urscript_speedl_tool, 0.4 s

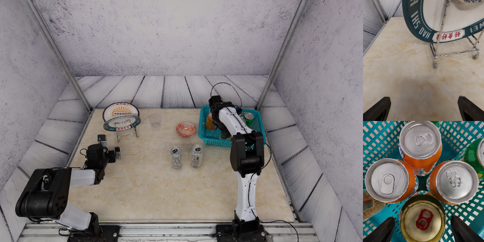R 242 763 614, 41 87 28, 56 -1 -83, 73. L -395 814 523, -13 50 86, 99 6 11, 88. Camera 884, 0 75 66, 100 1 0

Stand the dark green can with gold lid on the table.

speedl(in_tool([-0.006, 0.001, 0.025, 0.00, 0.00, 0.00]), a=5) # right
rq_move(40) # right
speedl(in_tool([0.000, 0.000, 0.000, 0.00, 0.00, 0.00]), a=5) # left
rq_move(0) # left
